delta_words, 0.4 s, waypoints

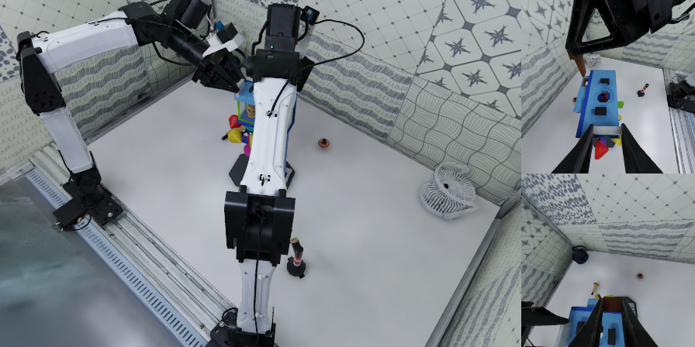R 66 471 670, 19 55 81, 88 26 -39, 21. L -54 522 673, 80 49 -34, -38 -1 -92, 34. Camera 856, 0 79 62, 100 0 0

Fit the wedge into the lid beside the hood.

R down 15 away 3 tipaway 0 close 21 L close 34
